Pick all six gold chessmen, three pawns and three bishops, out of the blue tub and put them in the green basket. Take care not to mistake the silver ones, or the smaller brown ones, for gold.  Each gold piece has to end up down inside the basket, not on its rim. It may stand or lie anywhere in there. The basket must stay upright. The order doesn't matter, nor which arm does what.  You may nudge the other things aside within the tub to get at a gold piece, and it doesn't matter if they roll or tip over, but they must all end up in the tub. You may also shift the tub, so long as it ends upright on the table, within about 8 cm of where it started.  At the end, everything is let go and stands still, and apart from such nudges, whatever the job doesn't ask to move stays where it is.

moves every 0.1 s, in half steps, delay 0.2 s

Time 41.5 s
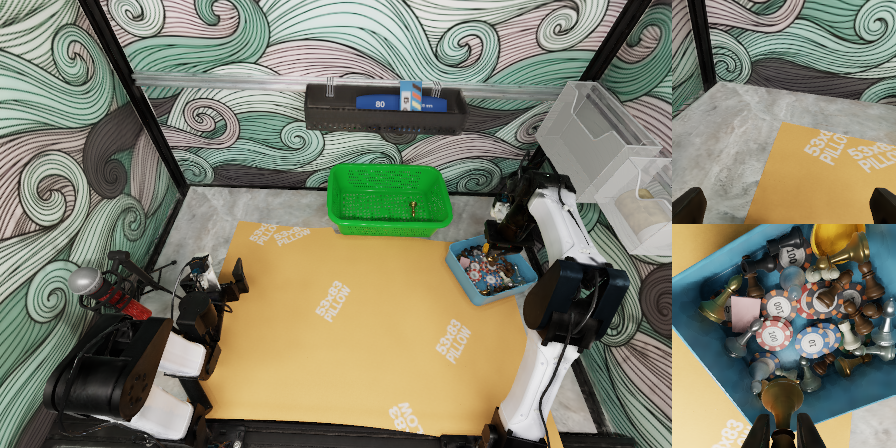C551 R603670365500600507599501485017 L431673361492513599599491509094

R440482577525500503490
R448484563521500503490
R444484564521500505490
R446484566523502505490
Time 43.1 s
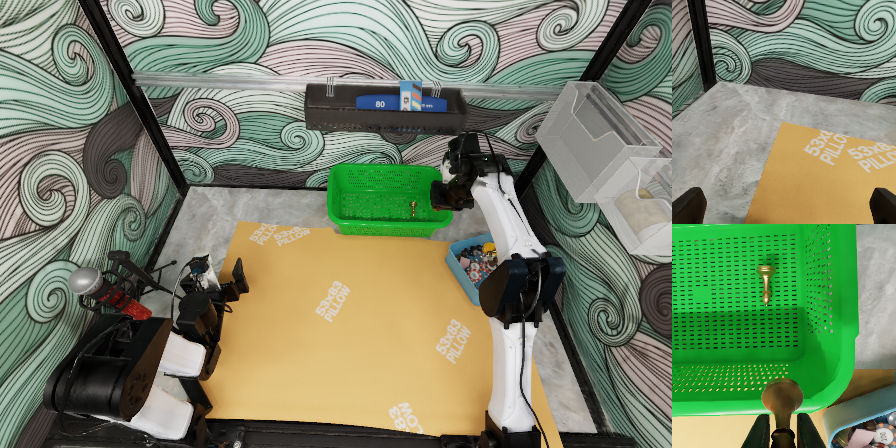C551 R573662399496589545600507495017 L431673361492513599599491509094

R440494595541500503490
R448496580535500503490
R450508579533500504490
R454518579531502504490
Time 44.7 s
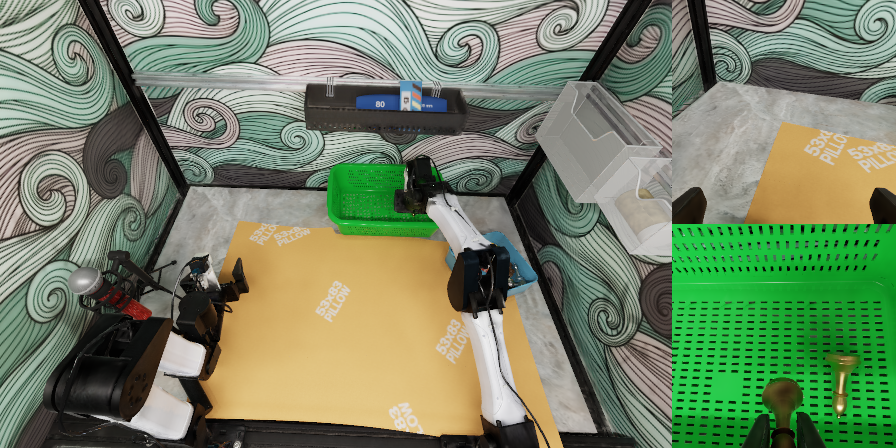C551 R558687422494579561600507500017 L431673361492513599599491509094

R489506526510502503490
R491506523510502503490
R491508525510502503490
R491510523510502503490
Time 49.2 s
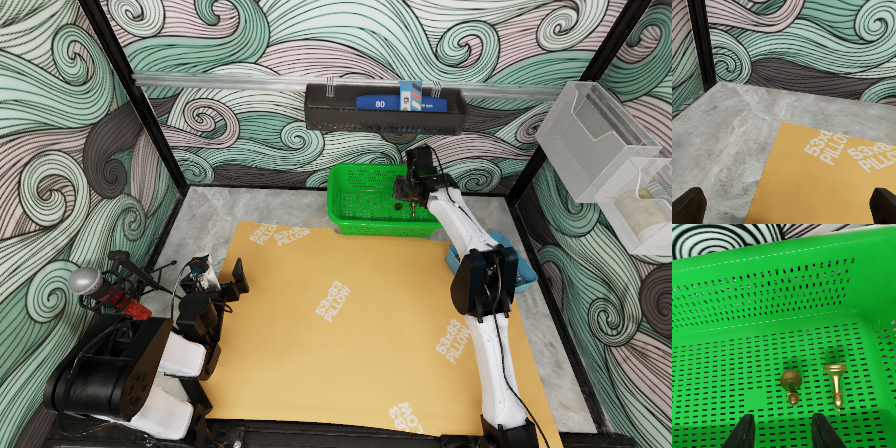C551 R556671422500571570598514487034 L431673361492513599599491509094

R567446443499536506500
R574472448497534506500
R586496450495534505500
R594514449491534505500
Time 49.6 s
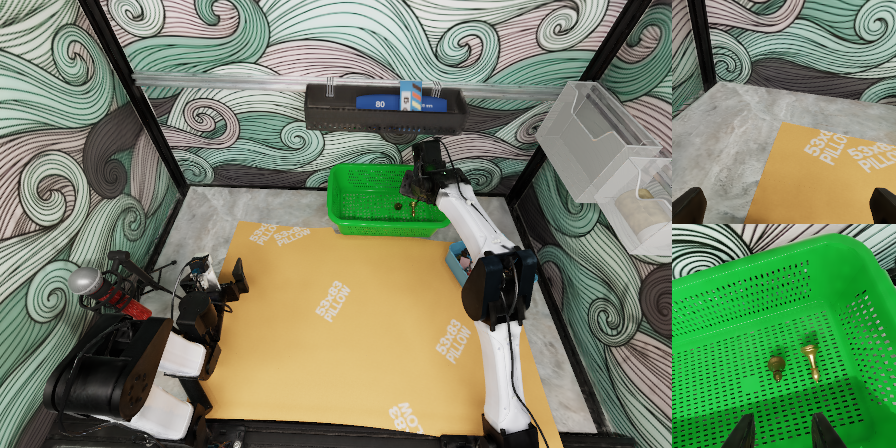C551 R561662415507572569595517473034 L431673361492513599599491509094

R594510451493536505500
R589500454497534504500
R584496450497532504500
R584496448497532504500
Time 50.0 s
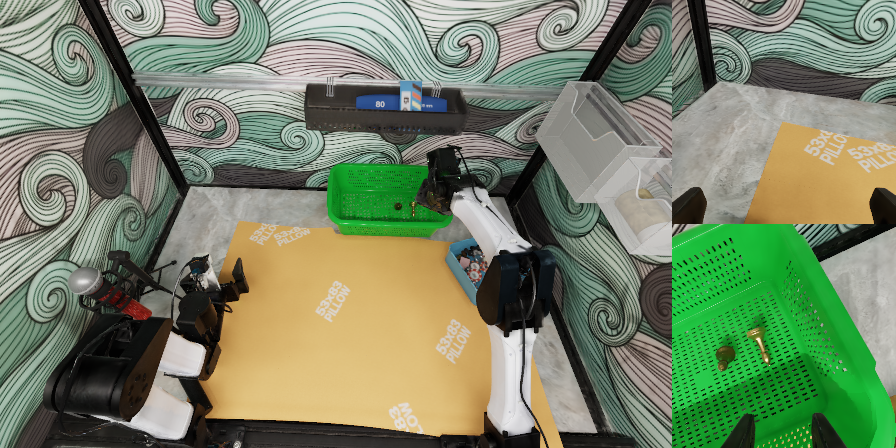C551 R574668407516578561589516457034 L431673361492513599599491509094

R586498448497532504500
R586502446495532505500
R585506444492532503500
R585508444490532503500
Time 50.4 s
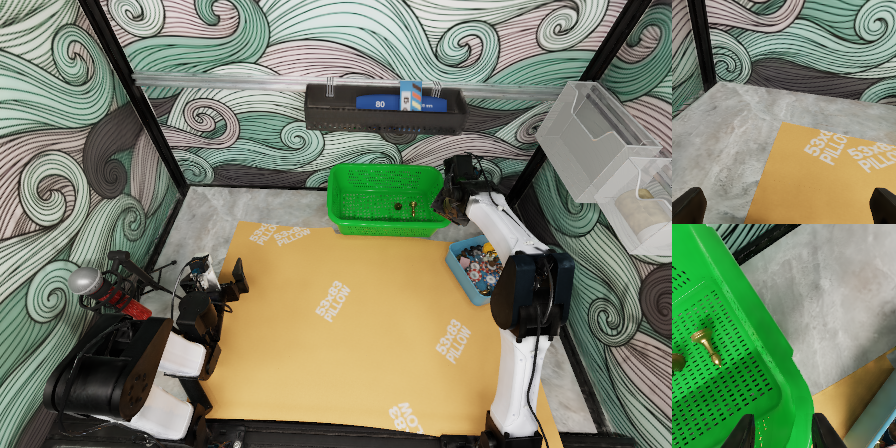C551 R585671400522581554581516443034 L431673361492513599599491509094

R583510440490532503500
R583510439490532503500
R582510435488532504500
R582508437488532502500
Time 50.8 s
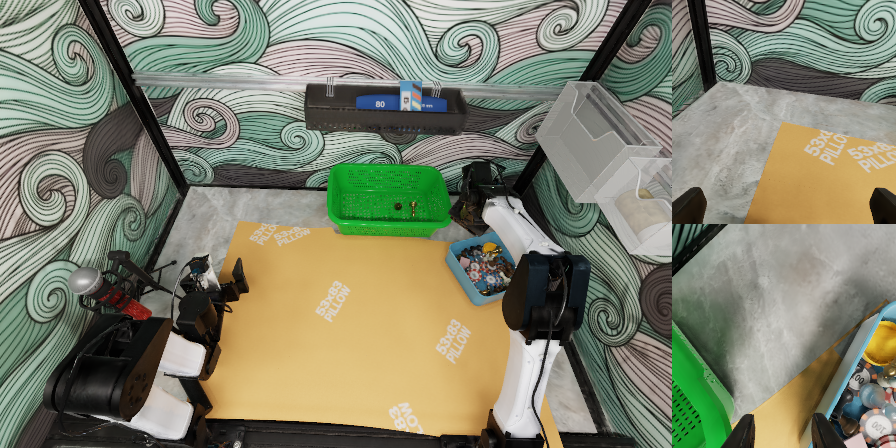C551 R597675394527585545571515431034 L431673361492513599599491509094

R581512441488532502500
R573516444488530502500
R564516449490528501500
R550518455490524501500
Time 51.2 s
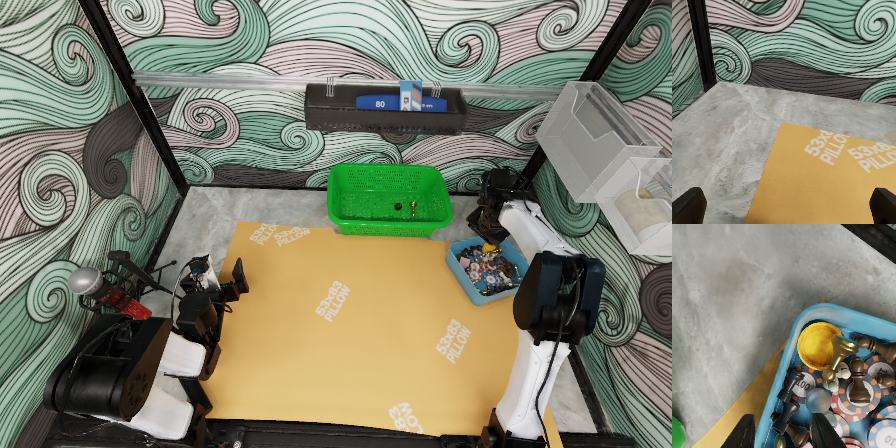C551 R609679387531588536559512420034 L431673361492513599599491509094

R538524469490522501500
R528528480490520501500
R522532487490520501500
R521534491490518499500
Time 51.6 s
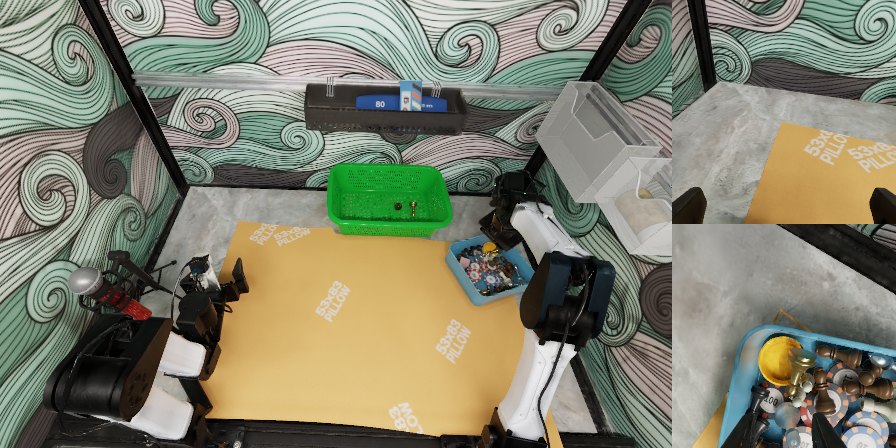C551 R616680383533589531549512414034 L431673361492513599599491509094

R523532489490516499500
R523528489490516499500
R525524491492516499500
R523526491492516499500
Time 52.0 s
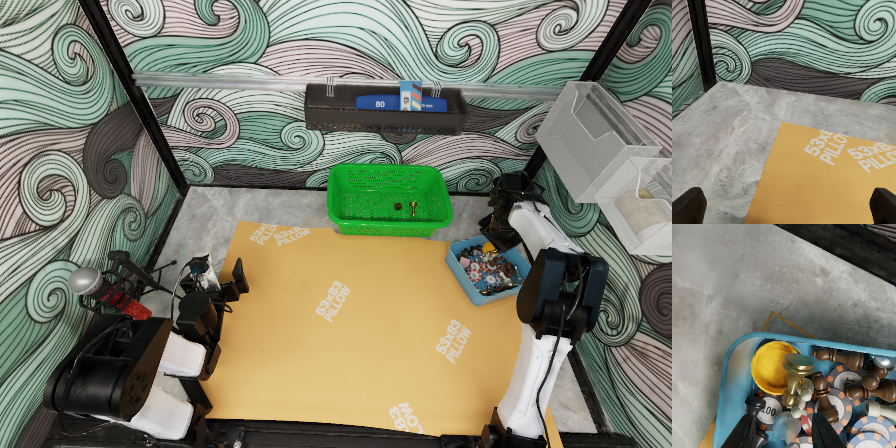C551 R617683384533591526543510410034 L431673361492513599599491509094

R520522487492512497500
R518518485492508497500
R516514484492506497500
R514512486492504497500
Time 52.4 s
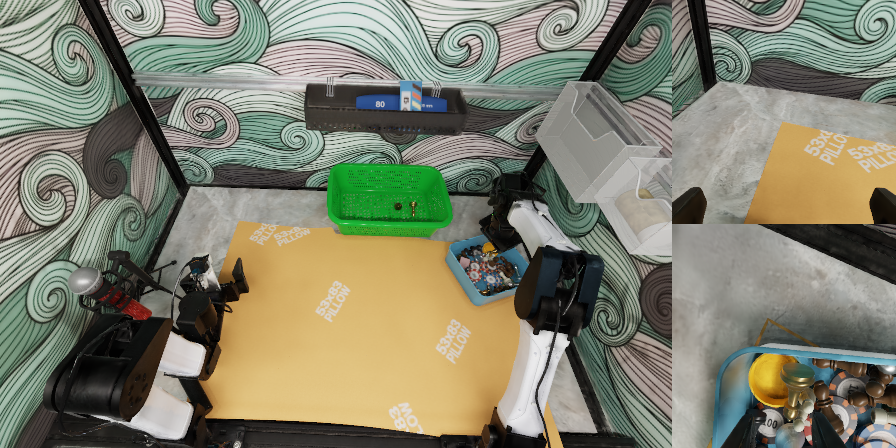C551 R618685385534591524539510408034 L431673361492513599599491509094

R514512486494504497500
R514512486494504497500
R512512486494504497500
R509512489494502499500
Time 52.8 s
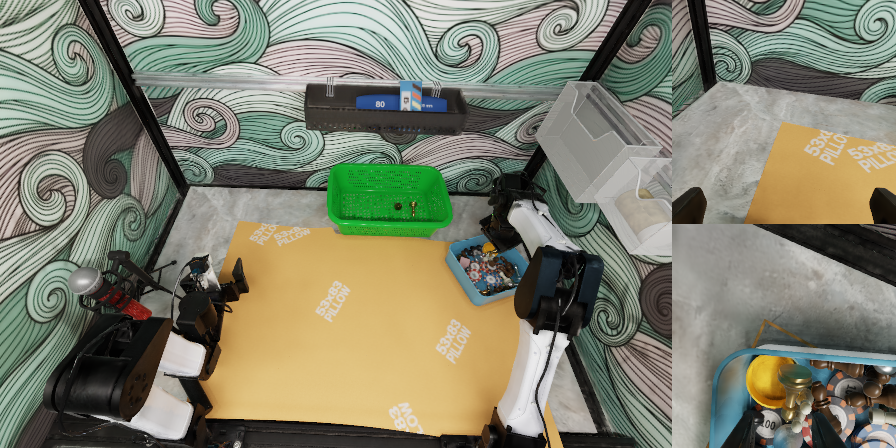C551 R619685384534591523538509408034 L431673361492513599599491509094

R503510492
R499506496
hold
hold
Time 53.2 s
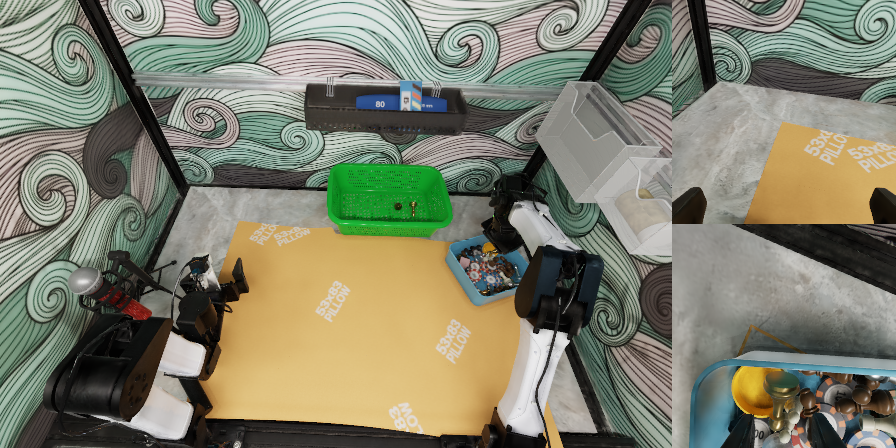C551 R620687383535591521537507407034 L431673361492513599599491509094

R501512504
R501524510
R503538510
R506546511
R506542511
R508532513
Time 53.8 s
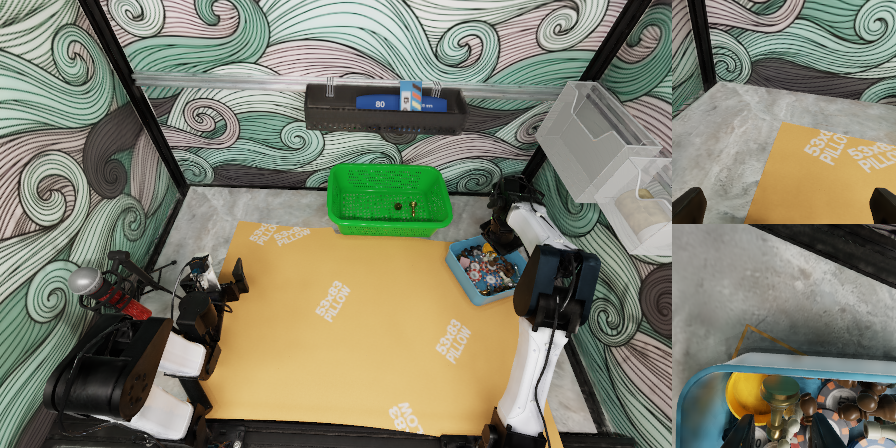C551 R621691383535592519537505407034 L431673361492513599599491509094

R506522513
R506514511
R503508510
R501506508
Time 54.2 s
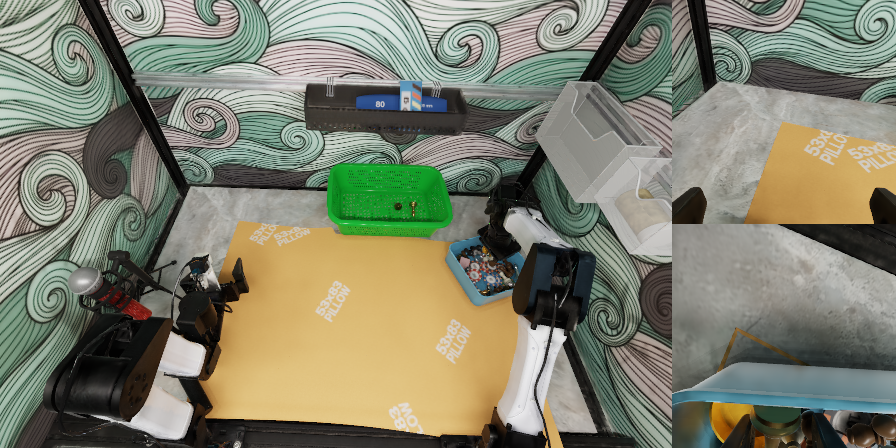C551 R621696383535592519536505407034 L431673361492513599599491509094

R501506508
R501506506
R501504504
R500504502
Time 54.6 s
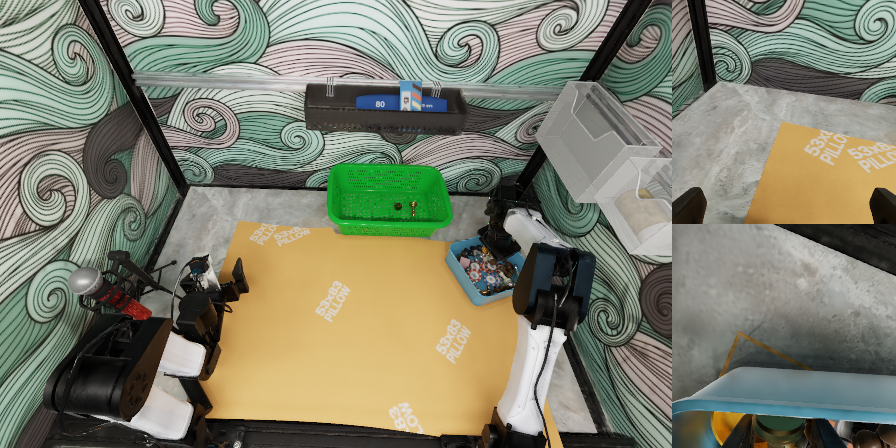C551 R622696384535591520536506407034 L431673361492513599599491509094

hold
hold
R498502500500500500466
R498502500498500500466
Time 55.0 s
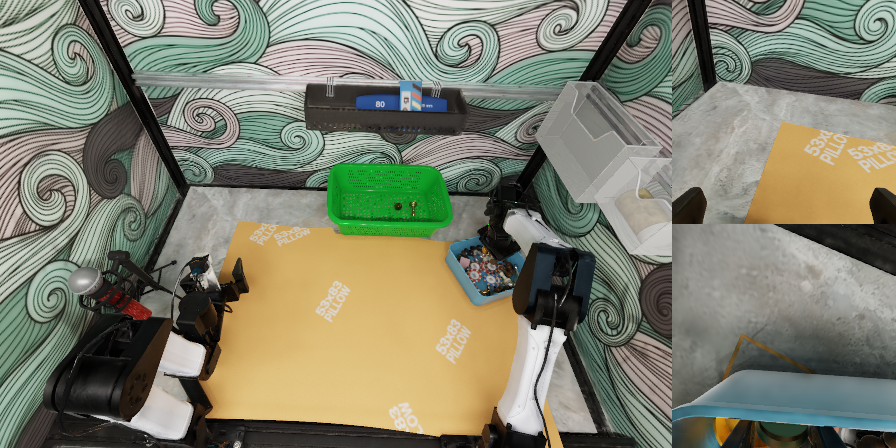C551 R622696384536591521537507407034 L431673361492513599599491509094

R498502498498500500477
R498502498498500500477
R498502498498500500477
R498480498
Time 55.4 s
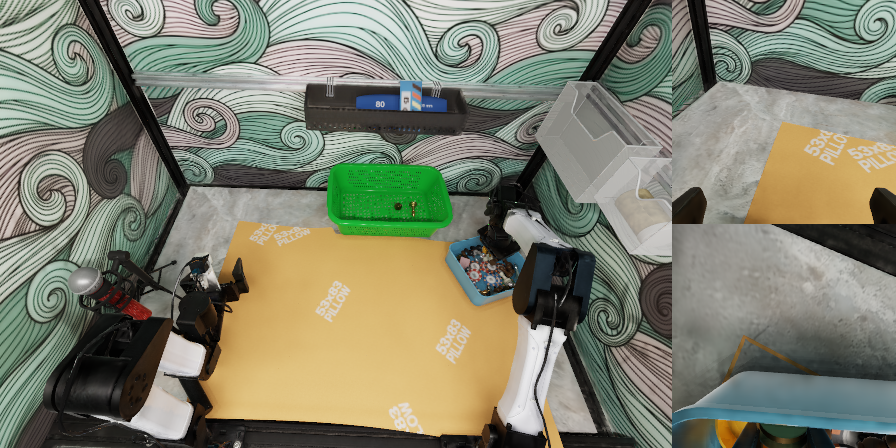C551 R622696385536591521537507407024 L431673361492513599599491509094

R498460498
R498436498
R496416501
R491398491
R483384482
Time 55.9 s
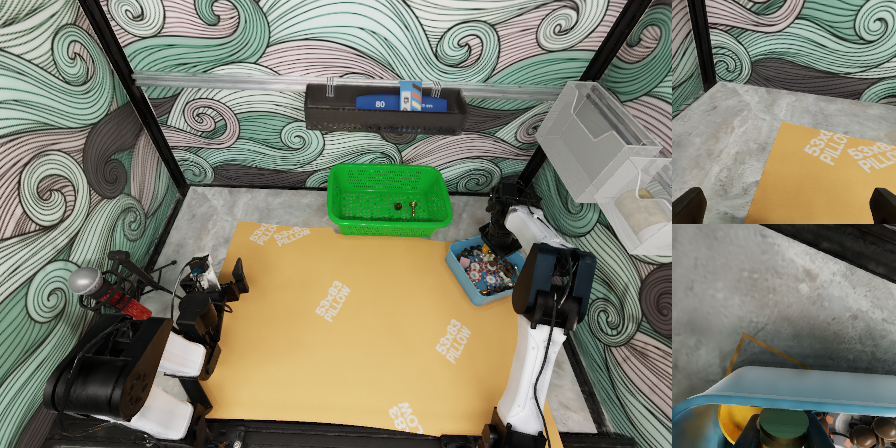C551 R622693384535592519537505407024 L431673361492513599599491509094

R485404482
R492416487506502499490
R493430495510502499490
R494440499510502499490
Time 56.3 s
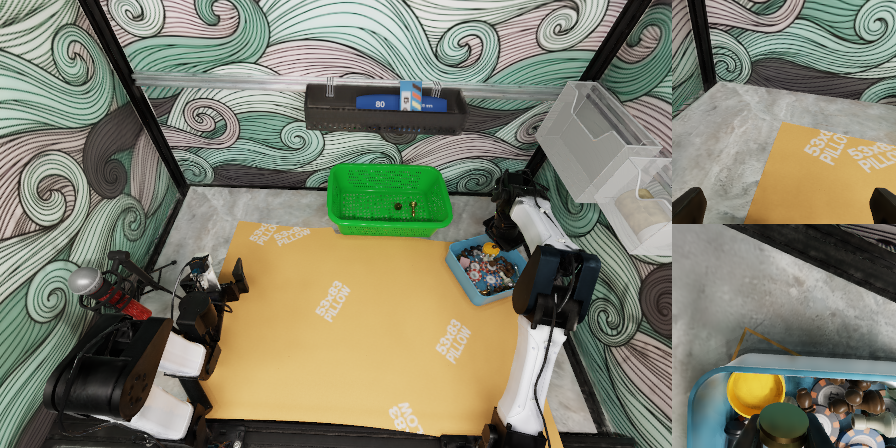C551 R621685383535592516537502407024 L431673361492513599599491509094

R494442503512502498490
R495440507514502498490
R497444508514500498490
R495458509512500498490
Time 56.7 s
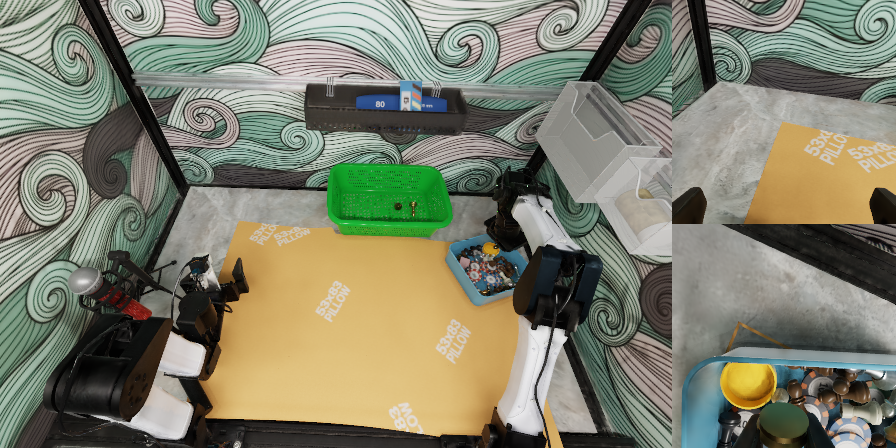C551 R621683381534593515536501407024 L431673361492513599599491509094

R497482504506500499490
R496504503
R498514502
R500514500
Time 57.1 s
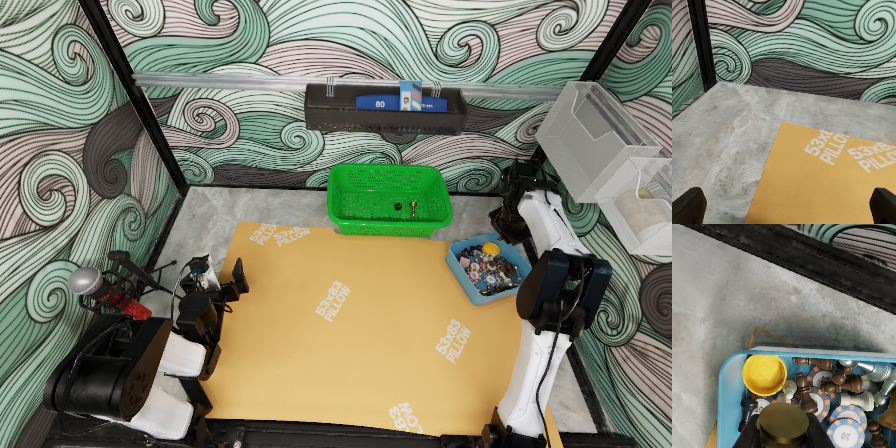C551 R621676382536591521536507407024 L431673361492513599599491509094

R500514500
R500514500
R500512500
R500512500
R500512500
R500512500
R500512500
R500512498
R500512498
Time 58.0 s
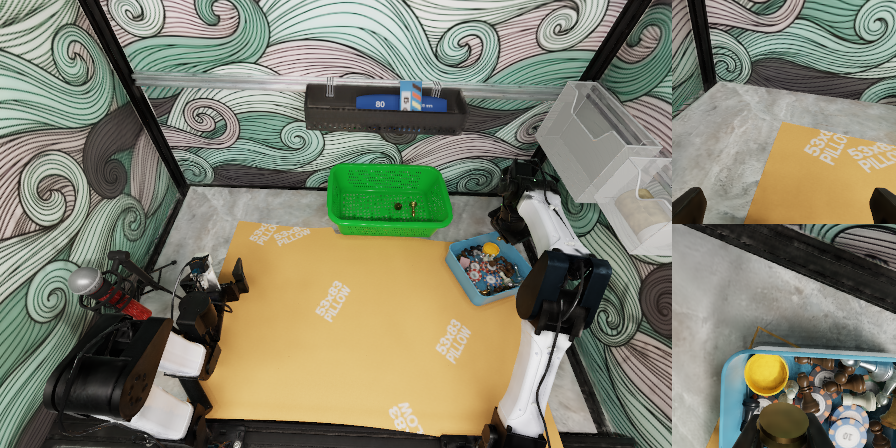C551 R621676382536591521536507407024 L431673361492513599599491509094

R500510498
R500504500
hold
hold
